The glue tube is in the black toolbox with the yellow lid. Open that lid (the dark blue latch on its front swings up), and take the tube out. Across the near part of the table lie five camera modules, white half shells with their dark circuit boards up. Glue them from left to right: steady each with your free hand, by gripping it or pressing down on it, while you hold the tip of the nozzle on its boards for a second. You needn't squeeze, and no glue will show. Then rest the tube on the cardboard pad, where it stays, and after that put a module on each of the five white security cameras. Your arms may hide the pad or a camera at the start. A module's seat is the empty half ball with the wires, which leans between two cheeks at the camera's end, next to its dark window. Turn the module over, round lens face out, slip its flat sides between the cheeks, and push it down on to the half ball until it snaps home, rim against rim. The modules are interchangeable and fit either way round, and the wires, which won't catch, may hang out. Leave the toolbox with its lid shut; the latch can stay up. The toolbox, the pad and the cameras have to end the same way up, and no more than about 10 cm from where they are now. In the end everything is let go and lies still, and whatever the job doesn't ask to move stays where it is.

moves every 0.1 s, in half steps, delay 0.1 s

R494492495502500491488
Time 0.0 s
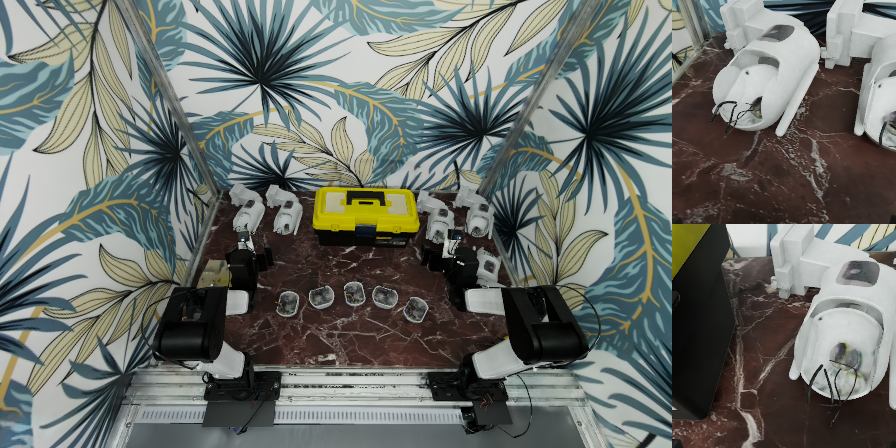C551 R584696384493540592600509504090 L427697382481537591598503519090

R488484489503500480488
R485476484504500471493
R489468482505500466500
R483470480506500459500
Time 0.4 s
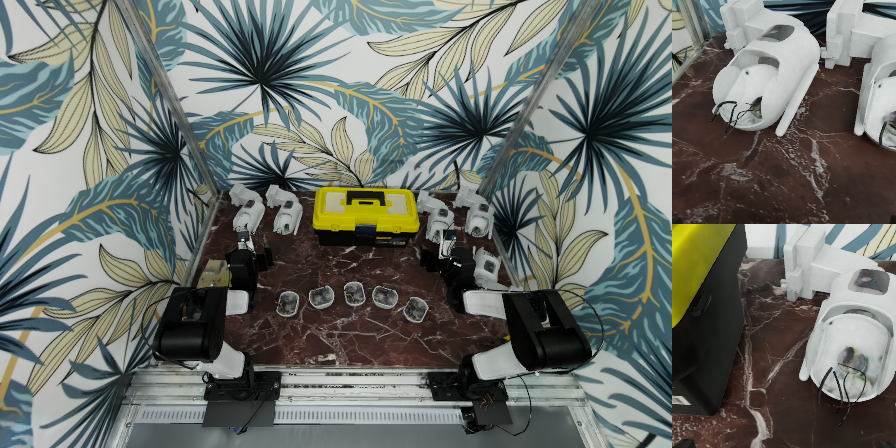C551 R581694383494538592600502506079 L427697382481537591598503519090

R472474474504498451500
R462480471503496445500
R463484472503498442500
R465486476503500442500
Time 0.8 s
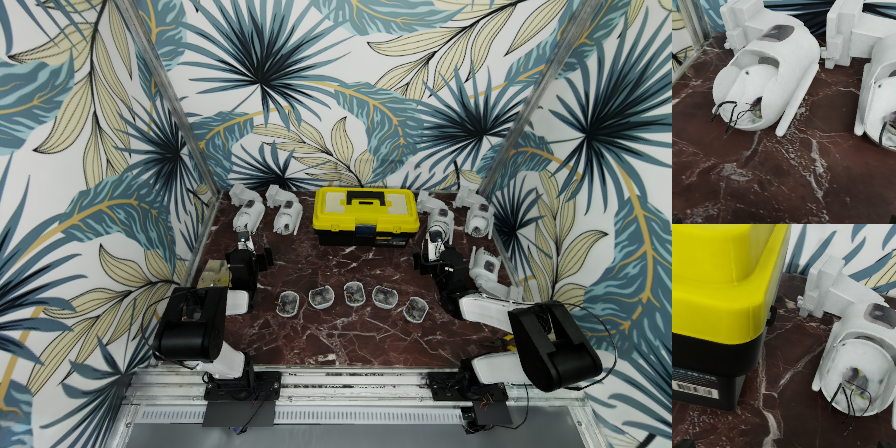C551 R573689379496536593597481511079 L427697382481537591598503519090

R466488479503500442500
R465484484506500442500
R464476488507498443500
R461474496510498443500
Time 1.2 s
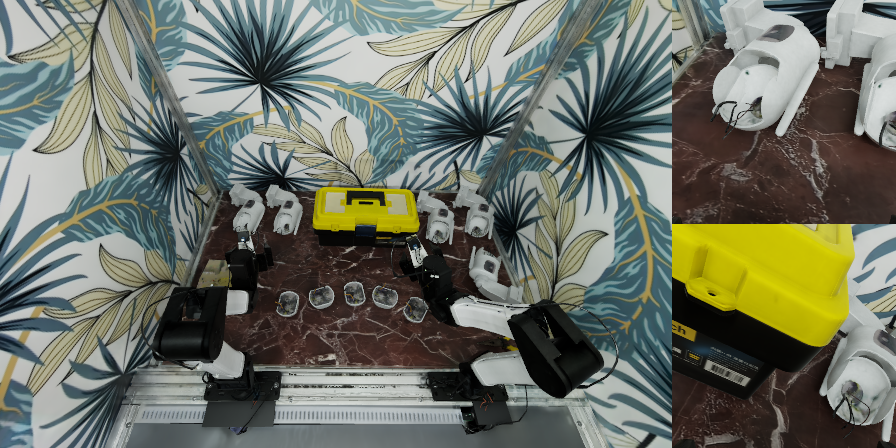C551 R563689375500535594588456517079 L427697382481537591598503519090

R457470500510498443500
R451470506512498444500
R450466507514498448500
R447466511516498449500
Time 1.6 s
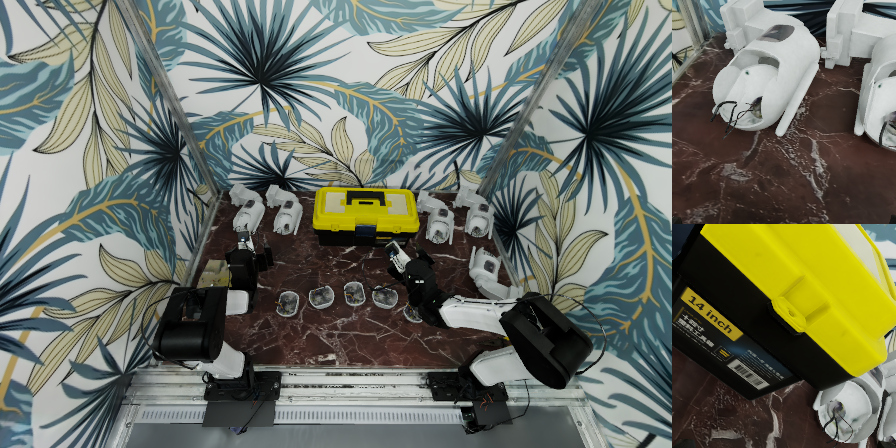C551 R554688373503532595571433521079 L427697382481537591598503519090

R446468512516498449500
R442468514516496449500
R439470515516496449500
R438472516516496449500
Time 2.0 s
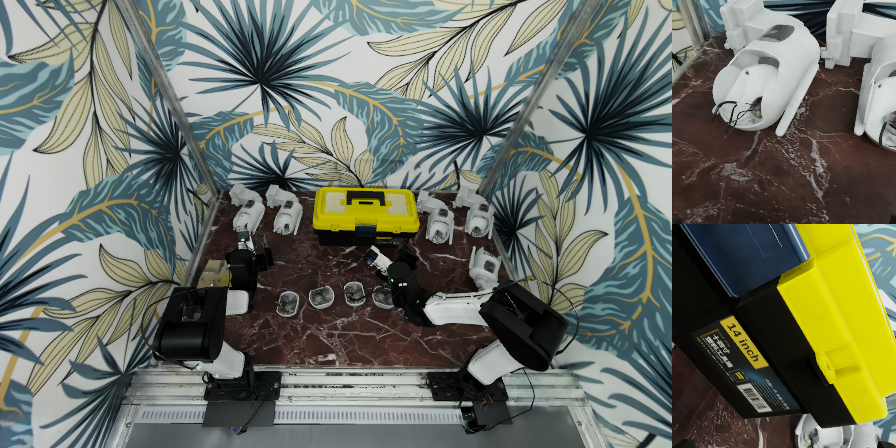C551 R544687374504528596549416522079 L427697382481537591598503519090

R437476518516496449500
R441480519513496452500
R448482519512496457500
R457482518512498464500
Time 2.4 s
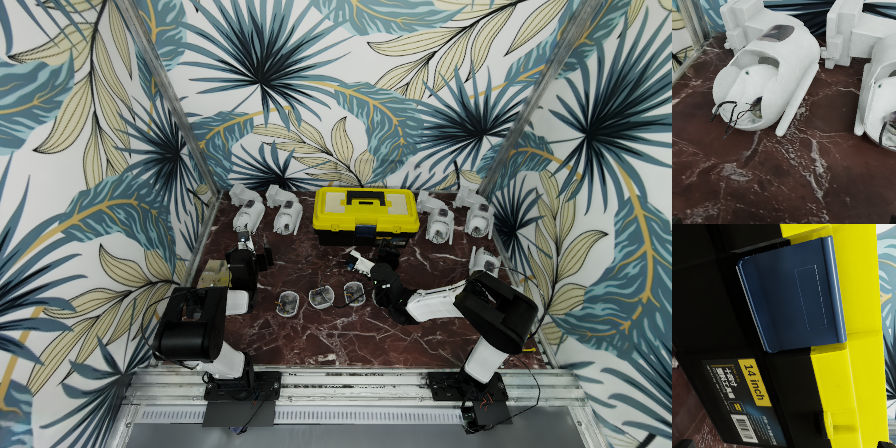C551 R533687376505522597525405521079 L427697382481537591598503519090

R464484515510498473500
R468486513510500480500
R473488512508500486500
R476488512507500490500
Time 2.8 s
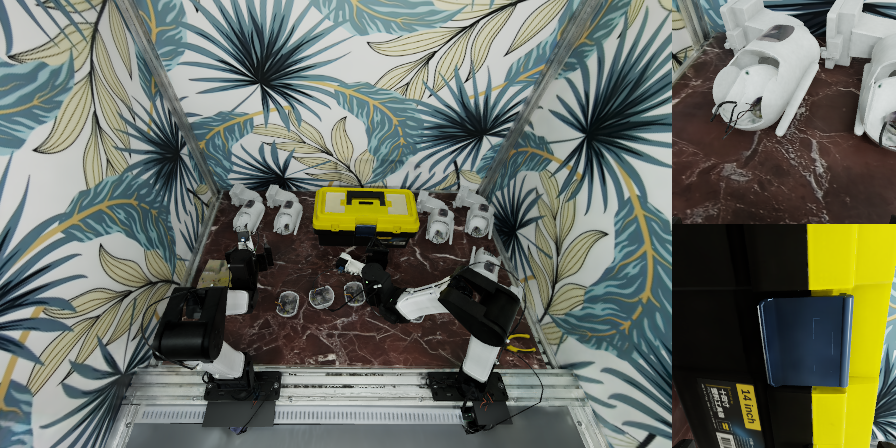C551 R527688377505519598510402519079 L427697382481537591598503519090

R478490509506500492500
R478490509506500492500
R477492508506500492500
R481492508505500494500
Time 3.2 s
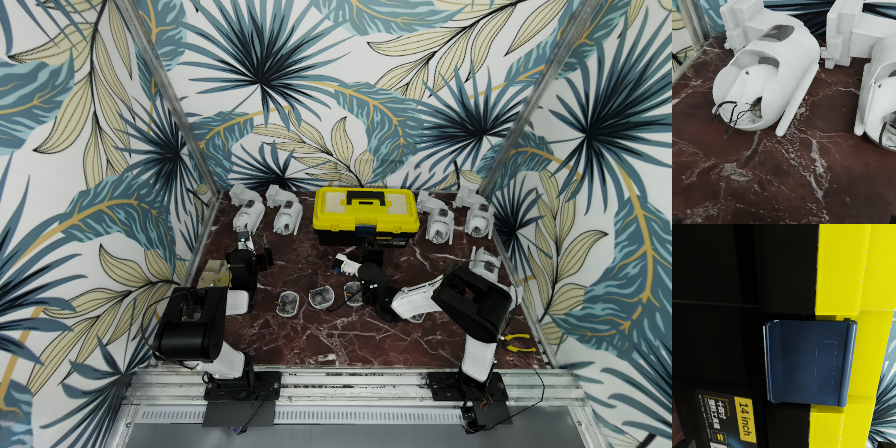C551 R525688378504518598504402518079 L427697382481537591598503519090

R487490508
R491488506
R494488505
R494490505
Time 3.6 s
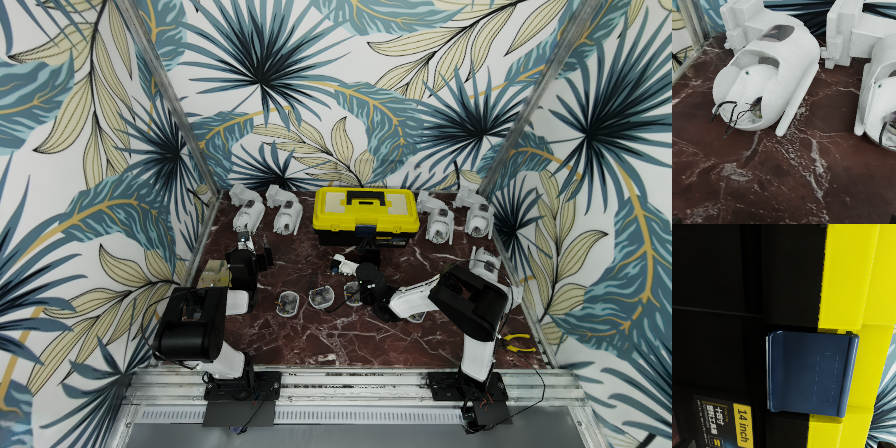C551 R523688378504518598501402518079 L427697382481537591598503519090

R494490505
R495492504
R497494500
hold
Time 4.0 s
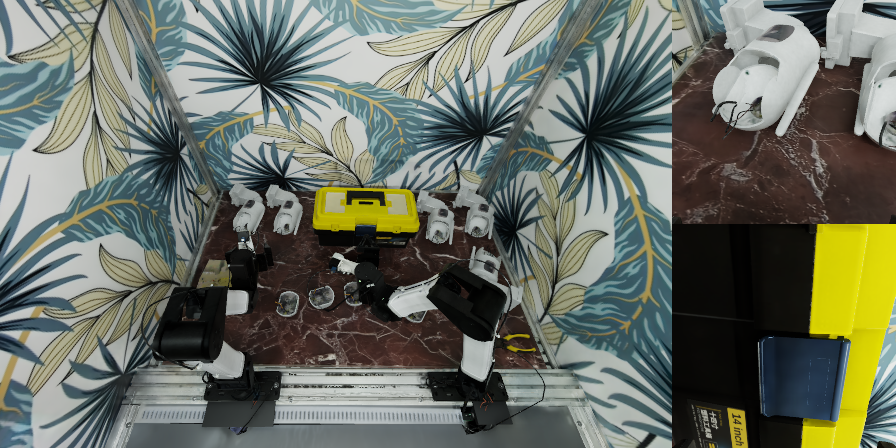C551 R523687379504516599501401516079 L427697382481537591598503519090

hold
hold
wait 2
R499500522504500501500
R500498543509498502500
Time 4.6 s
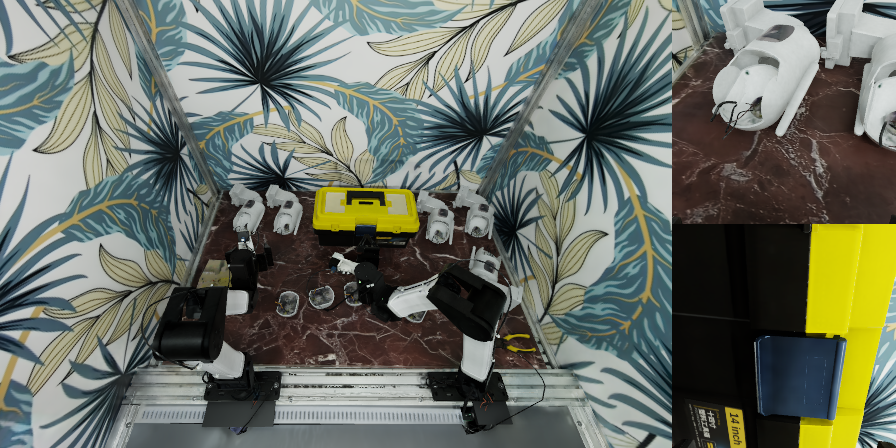C551 R522687379505516599502401515079 L427697382481537591598503519090

R500498540509498502500
R506500542507498500500
R503500540507496500500
R499500534504496501500
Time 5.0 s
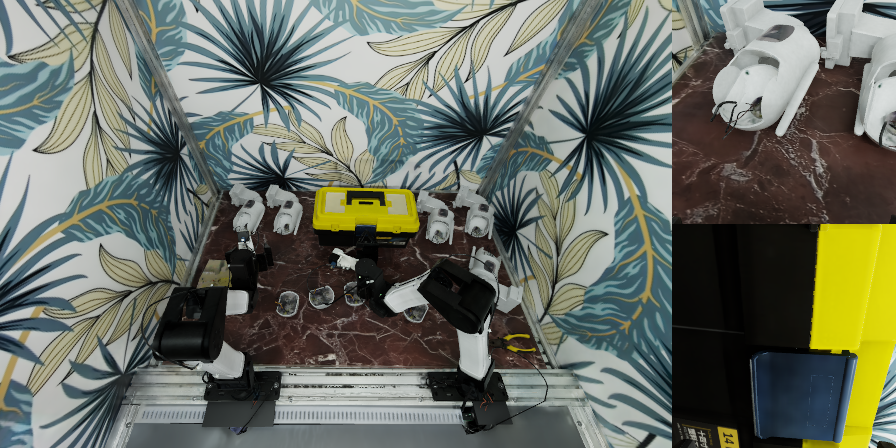C551 R523688385506512599502401512079 L427697382481537591598503519090

R500502533
R500498527
R500498527
R503502520
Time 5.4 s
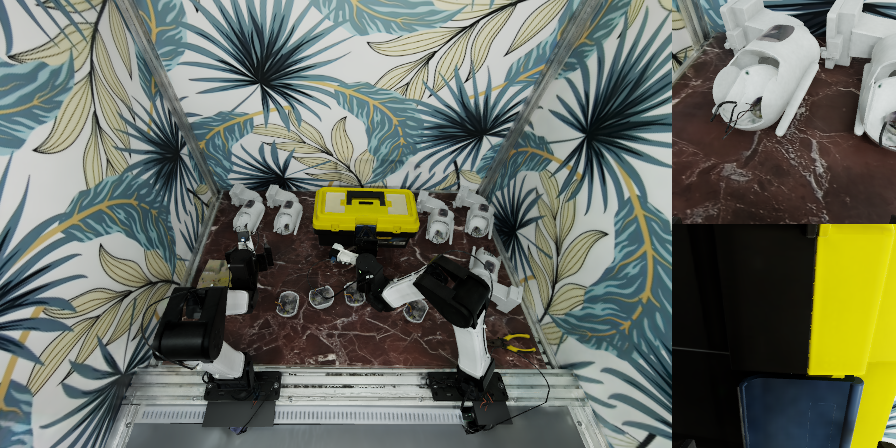C551 R523687389506510599502401510079 L427697382481537591598503519090

R504504518
R501504518
R502502521500498500500
R503504522
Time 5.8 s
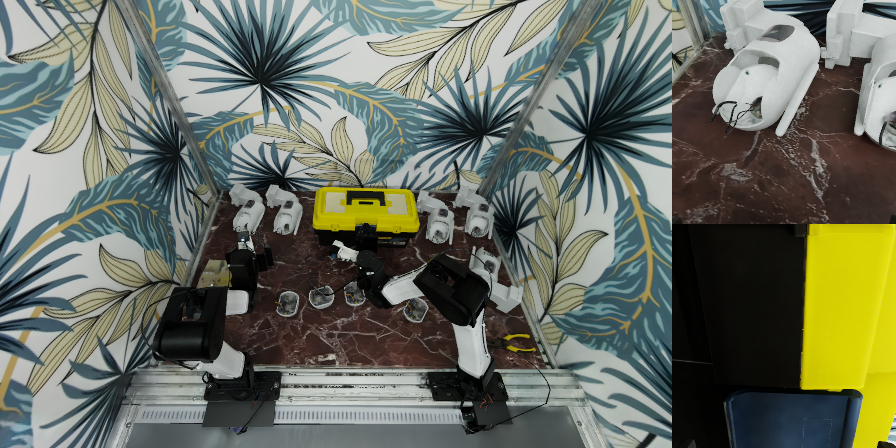C551 R523687392506510599503401510079 L427697382481537591598503519090

R504506515
R503506510
R502506507
R501506506
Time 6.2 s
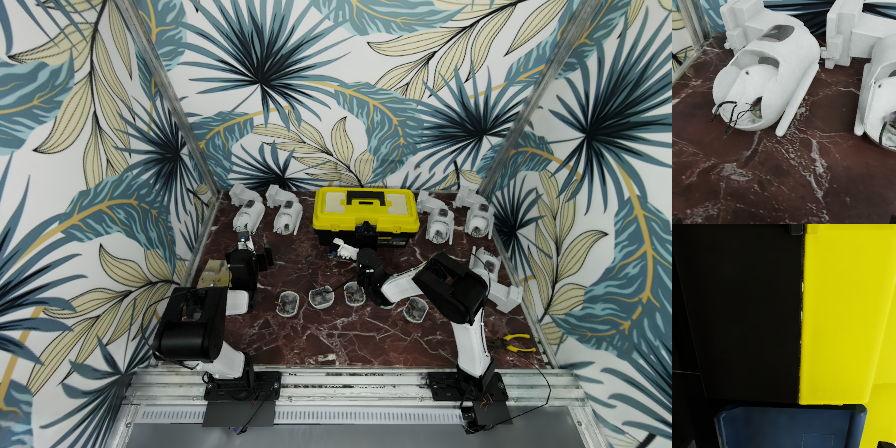C551 R523687393506510599503400509079 L427697382481537591598503519090

R501506506
R502504504
R502504504
R502502504
hold
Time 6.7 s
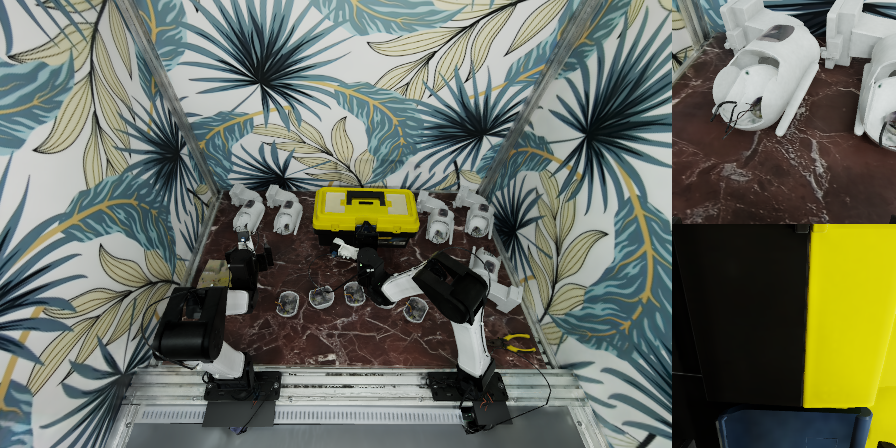C551 R523687394505510599503401510079 L427697382481537591598503519090

R498500499498500499495
R498496496498500499495
R498496496498500499492
R500496497498500499492
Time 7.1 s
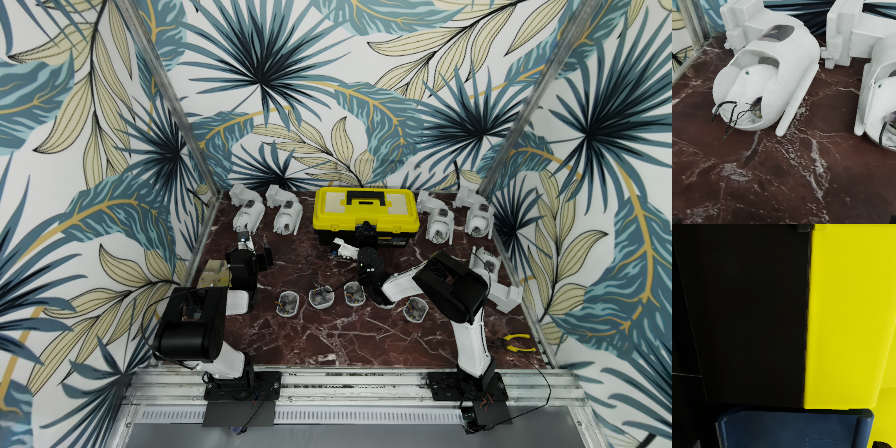C551 R523687394505510599503401510073 L427697382481537591598503519090

R500496497500500500492
R500496497500500500492
R500496497500500500492
R500494497500500500492
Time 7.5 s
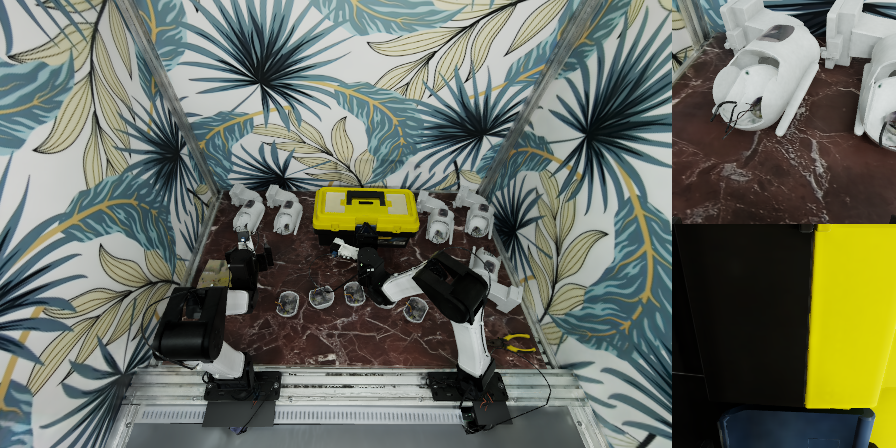C551 R523687394505510599503401510062 L427697382481537591598503519090

R500498497498500499492
R500500497498500499492
R502500497498500499495
R502500497498500499495
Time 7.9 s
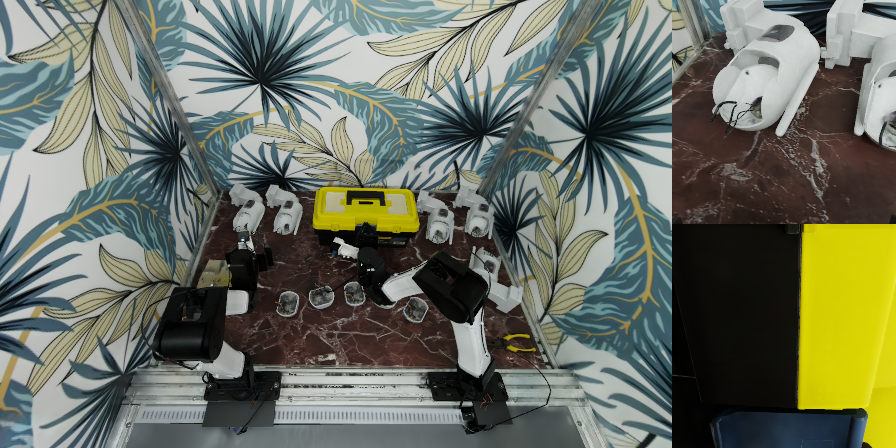C551 R523687394505509599503400509058 L427697382481537591598503519090

R502510494488500496509
R503520490476500495500
R502530487468500493500
R501540486464500495500
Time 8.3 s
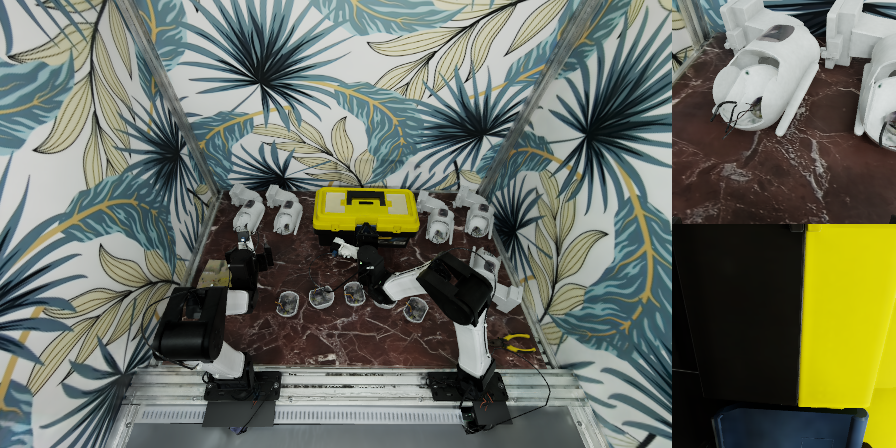C551 R523687394505514599502401514058 L427697382481537591598503519090

R503538482458500496500
R506536479451500498500
R507534478445500497500
R506532475444500498500
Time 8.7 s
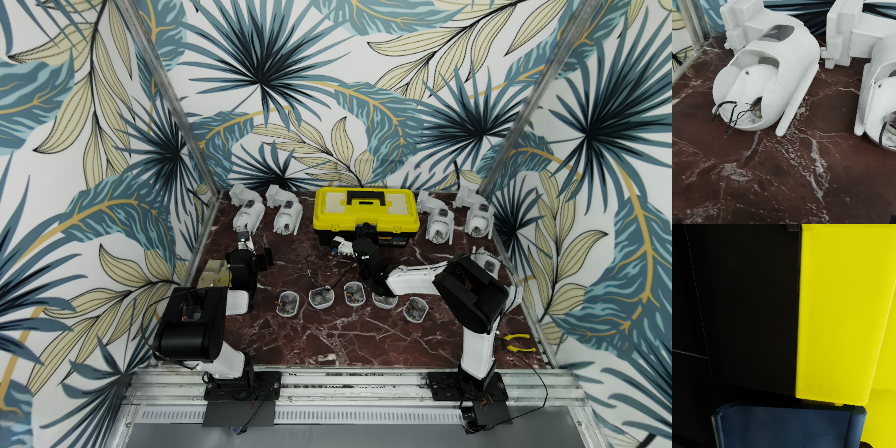C551 R523687392505530595502405530058 L427697382481537591598503519090

R501518478450500500500
R498504486455498504500
R498506489468498503500
R499508492479498504500
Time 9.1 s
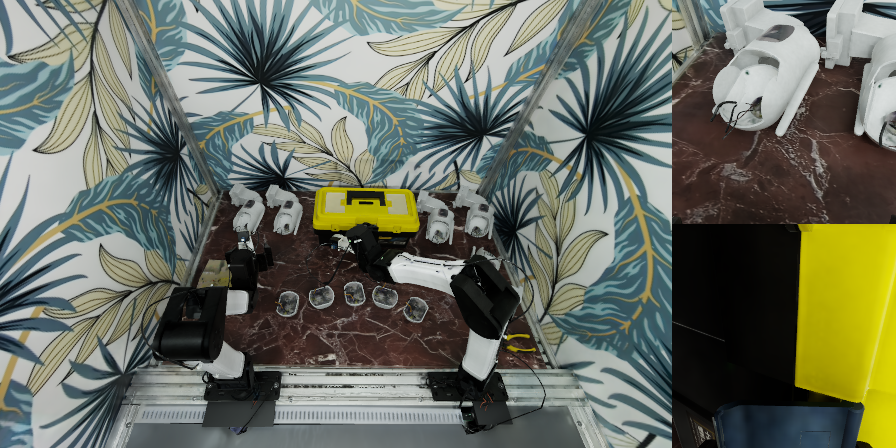C551 R523686391506550587502413550058 L427697382481537591598503519090

R499510492489498504500
R499510494493500502500
R501510496
R500510497
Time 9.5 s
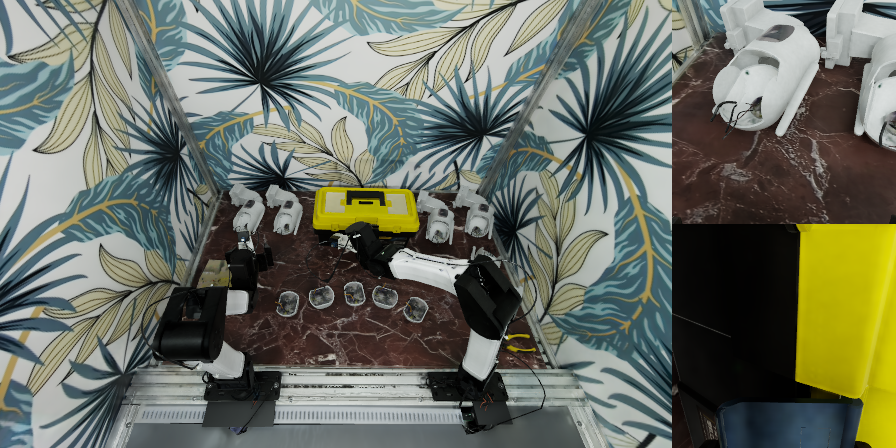C551 R523686390505554584503416554057 L427697382481537591598503519090

R500510497
R500510497
R500510497
R500510497
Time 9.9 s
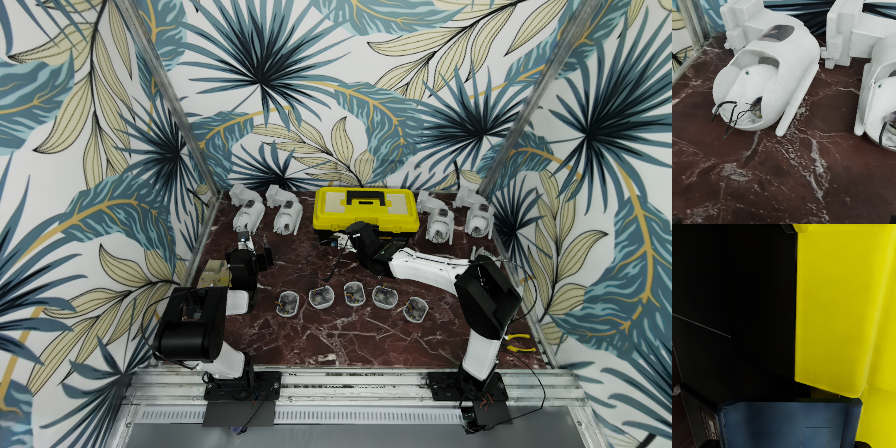C551 R523686390505554584504416554057 L427697382481537591598503519090

R500510497
R500510497
R500510497
R500508497
R500508497
R500508497
R501508498
R501508498
R501506498
R500506497
R498506499
R498506499
R500506500
R500506500
R500506500
R498502499498498499514
R498498499498498499512
R503498500498500499506
R506494502501502498500
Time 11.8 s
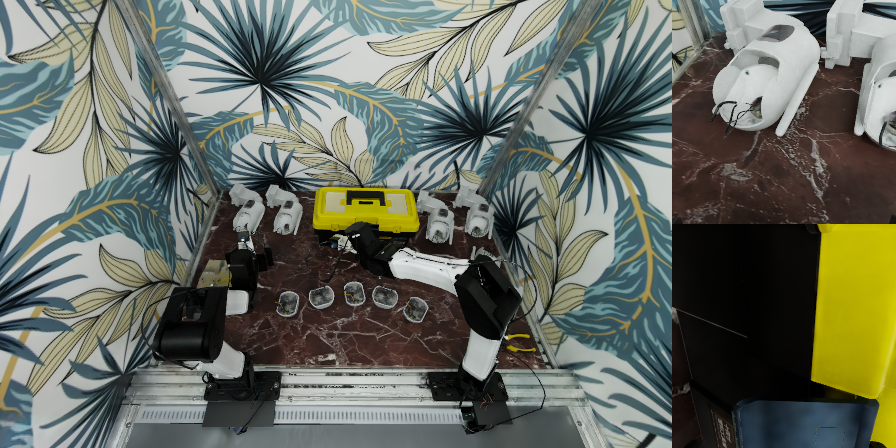C551 R523687389505556583503417556070 L427697382481537591598503519090

R501470496507502500500
R494446491515502504500
R494440481526506512500
R498436469537512520500
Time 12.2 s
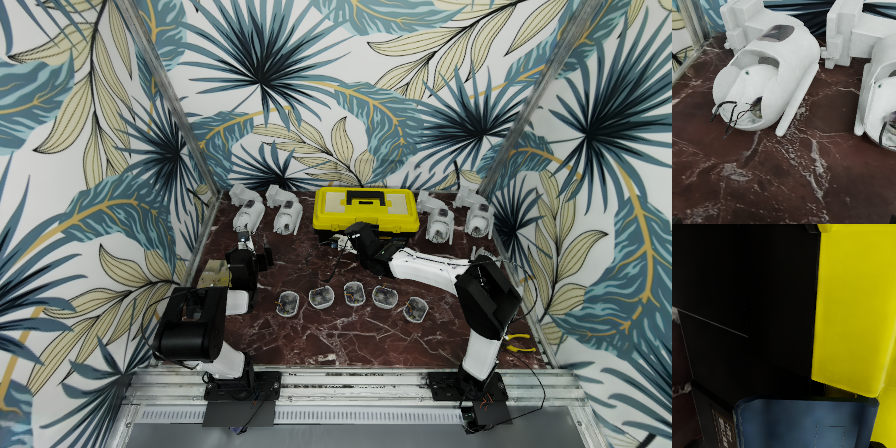C551 R523687389504556582504417556070 L427697382481537591598503519090

R498438476540516527500
R497438490536518532500
R498422513537522540500
R499414522539524544500
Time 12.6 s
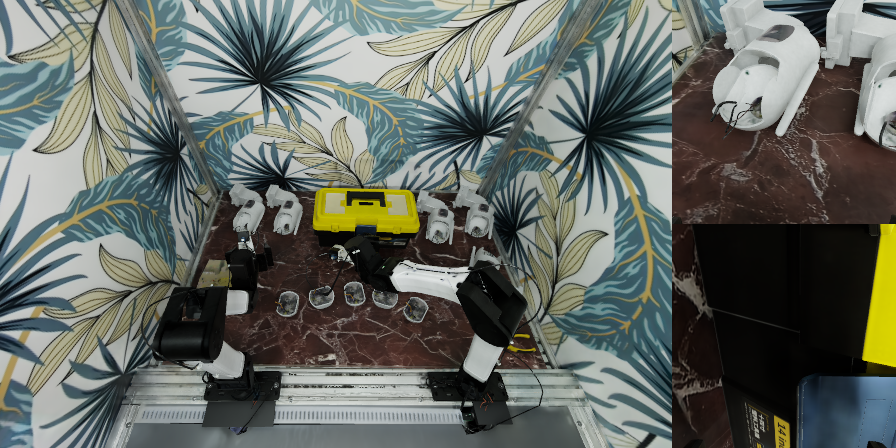C551 R522690382503554584508416553070 L427697382481537591598503519090

R500416517539524544500
R501420516538524543500
R499420514536524545500
R499420514536524545500
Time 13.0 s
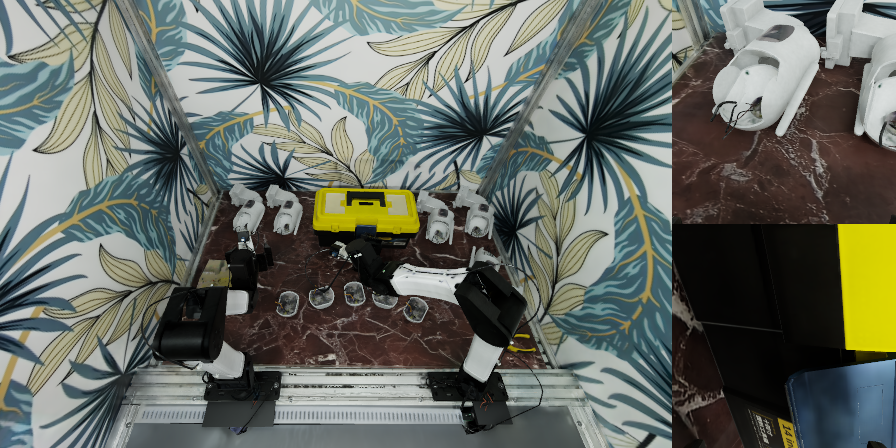C551 R522690382502550587523415548070 L427697382481537591598503519090

R500428513535524546500
R502436511534524545500
R503442510532524544500
R500438513528520536500
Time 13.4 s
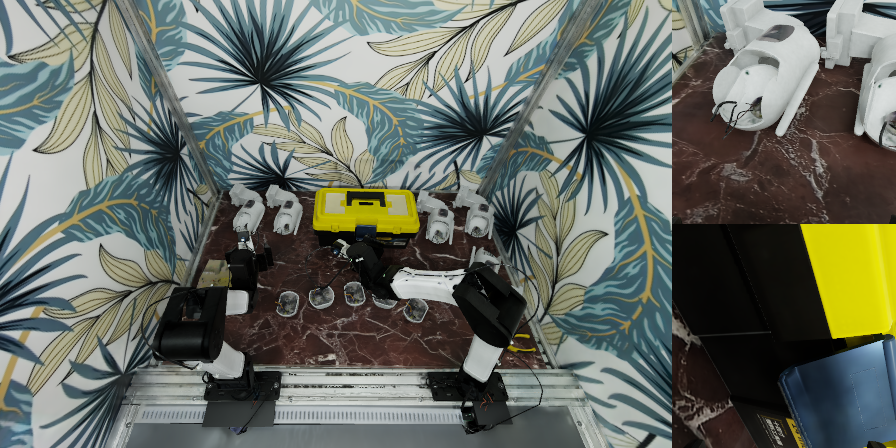C551 R523691381502546589538418542070 L427697382481537591598503519090

R500442513528520533500
R500448513526520535500
R502454511526520535500
R502458511525518534500
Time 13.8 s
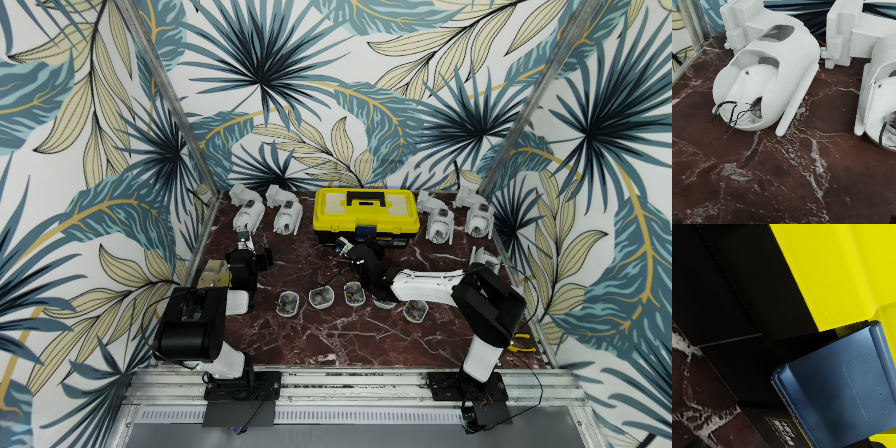C551 R523691381501545589549422539070 L427697382481537591598503519090

R502454511525516526500
R500446513526514522500
R499442514524514518500
R499442514524512515500
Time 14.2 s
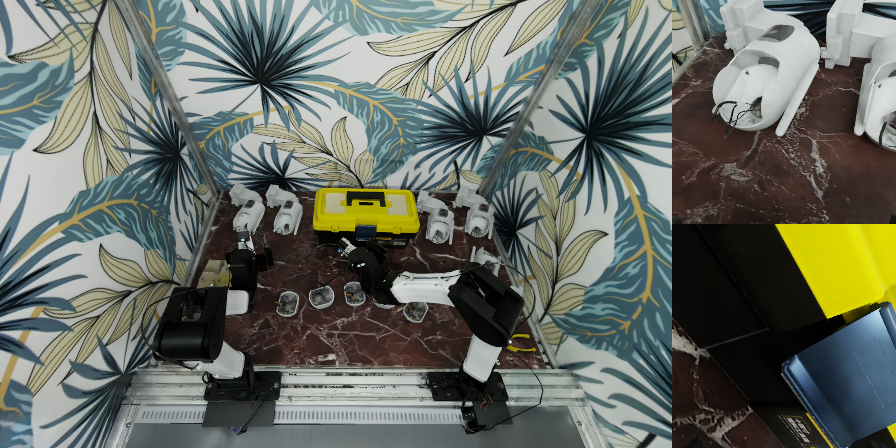C551 R523693380501544590555425537070 L427697382481537591598503519090

R501442516523512512500
R501442516523512512500
R499446514522510511500
R498452513519508512500
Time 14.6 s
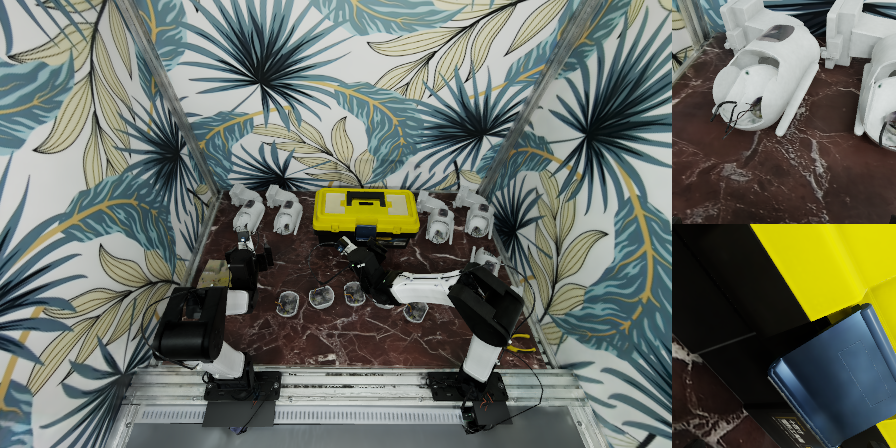C551 R523691381502541591557425533070 L427697382481537591598503519090

R497460510514504508500
R497470508510502507500
R496478505506500505500
R495484504
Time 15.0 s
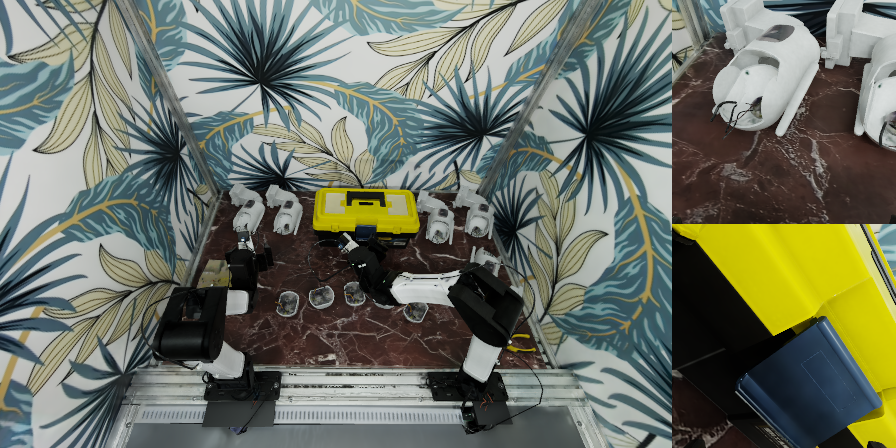C551 R523687382504536593560425526070 L427697382481537591598503519090

R496488502
R497490500
R497492500
R498494499
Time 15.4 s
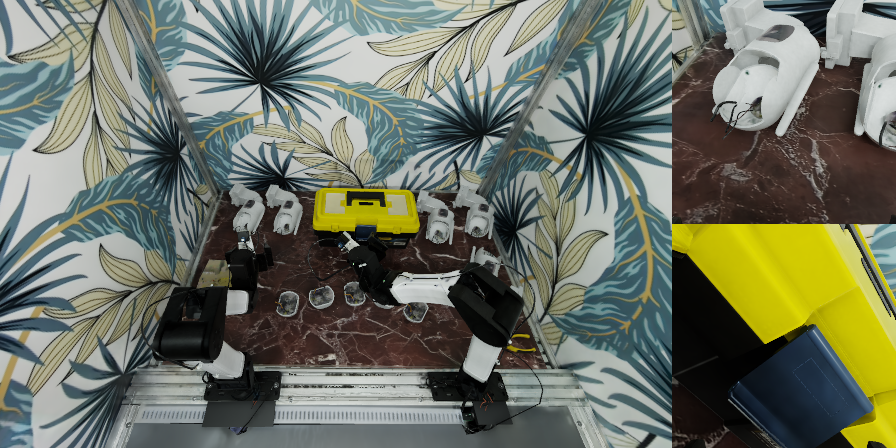C551 R523686382504535594561425525070 L427697382481537591598503519090

R498496499
hold
hold
R498504499
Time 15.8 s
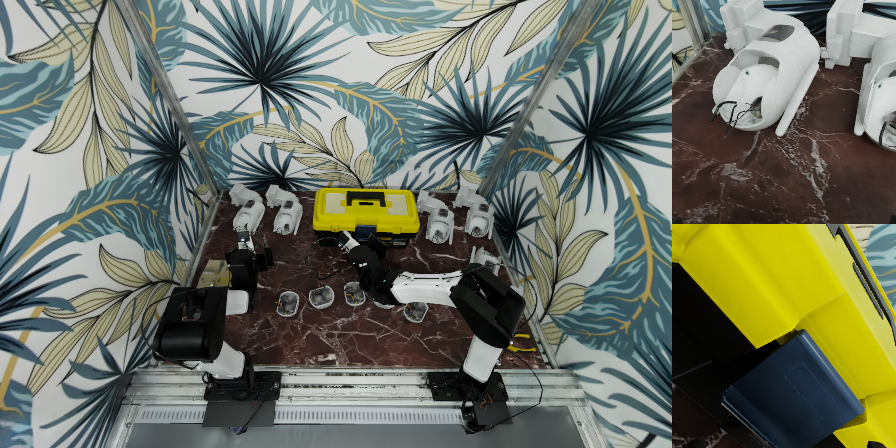C551 R523685382503534594561425525070 L427697382481537591598503519090

R498504499
R498504499
R500504500
R500504500
R500504500
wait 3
R502502501500504510518
R500500503503506520518
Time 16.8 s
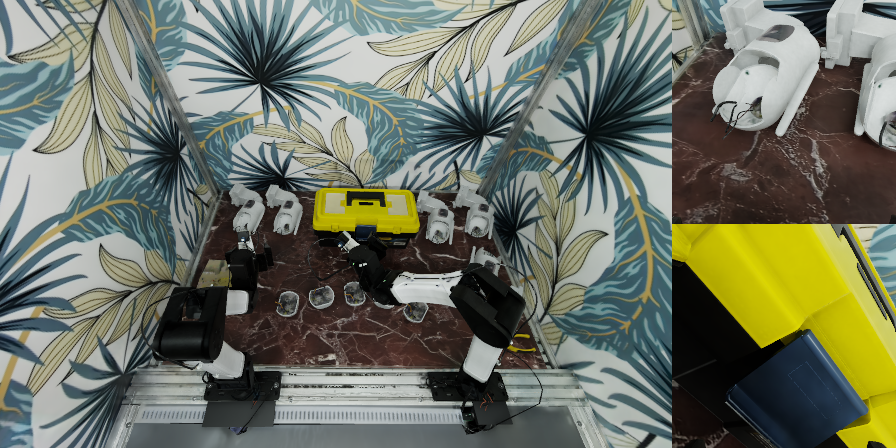C551 R523685382503535594561425526074 L427697382481537591598503519090

R500500503503508530511
R500500503505510534500
R502500504506514542500
R504504505506516549500
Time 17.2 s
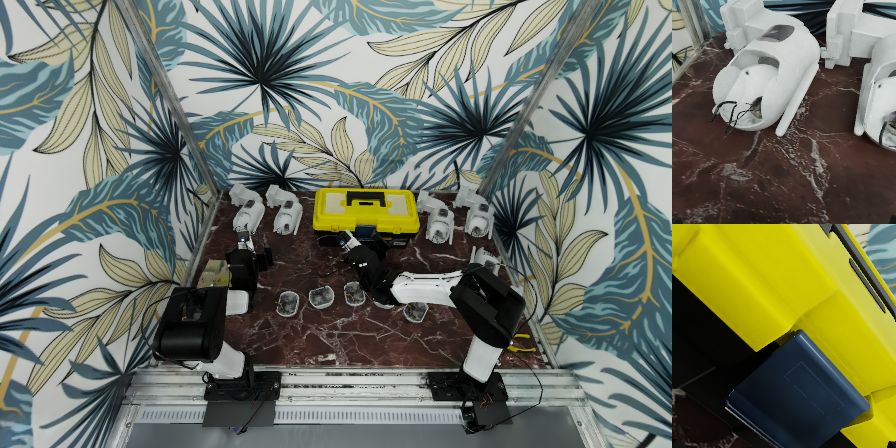C551 R522685382502534594570432523088 L427697382481537591598503519090

R506508505507518555500
R506512505507518555500
R508516503505518556500
R509524502504518555500
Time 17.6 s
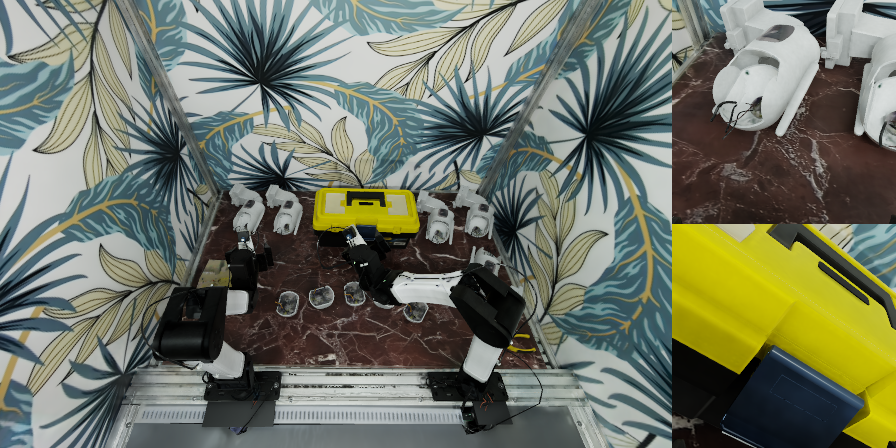C551 R522683383500531595586451516088 L427697382481537591598503519090

R510532500503518552500
R510534500503518552500
R512538501502518551500
R513538500502518551500
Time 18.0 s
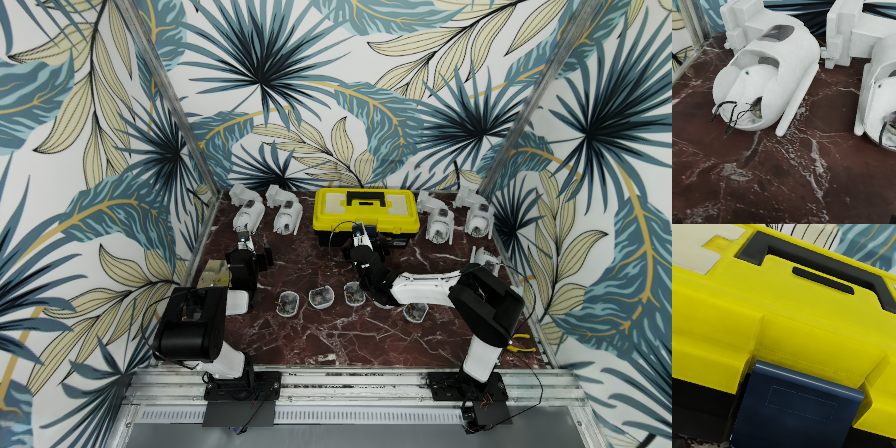C551 R521682383499528596596475509088 L427697382481537591598503519090

R512538504501518546500
R511540506500516540500
R512542514500512527500
R513540520498508516500
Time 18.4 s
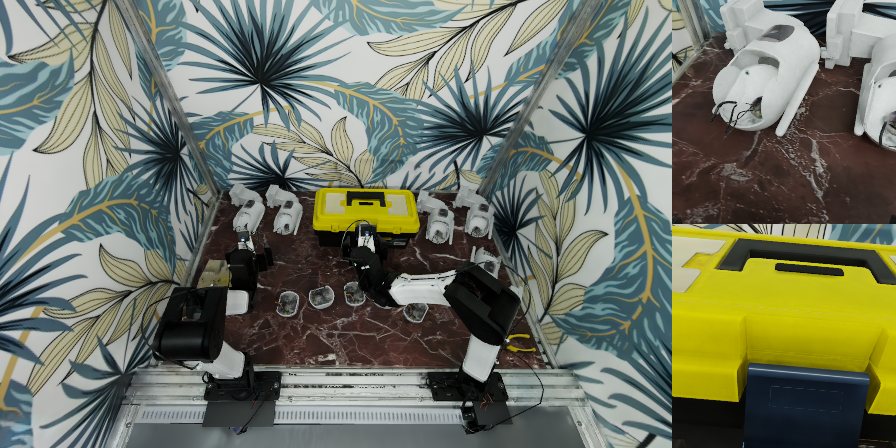C551 R521684384498527596600497503088 L427697382481537591598503519090

R513534522500506507500
R510530523499506504500
R506526522
R505522524
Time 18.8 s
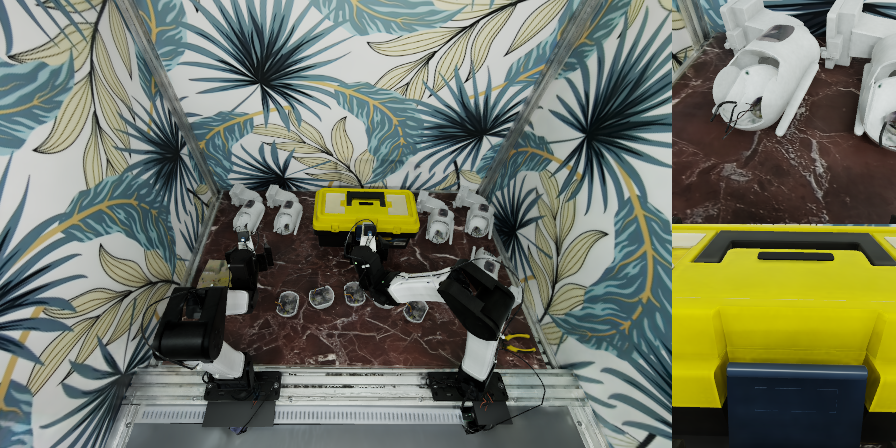C551 R522686386499527596600502500088 L427697382481537591598503519090

R508522523
R508524523
R505524516
R504522511
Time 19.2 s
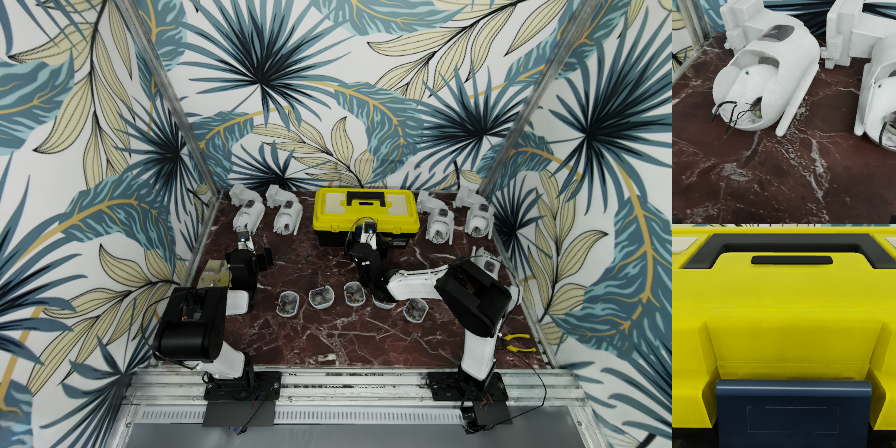C551 R523687389500527596600503500088 L427697382481537591598503519090

R504520508
R504520508
R505520506
R505520506
